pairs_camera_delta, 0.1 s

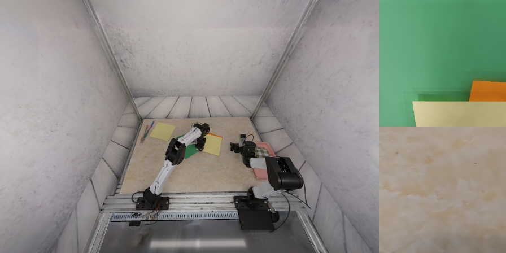R 381 137 955, -2 -34 94, 100 -1 2, 93. L 95 183 989, 14 70 70, 33 -70 63, 30. Camera 880, -1 -67 -75

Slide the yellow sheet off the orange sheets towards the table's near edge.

L: position x=+0 y=+0 z=-2 rotation rx=-0.2 ry=-0.1 rz=+0.1 grip=-1
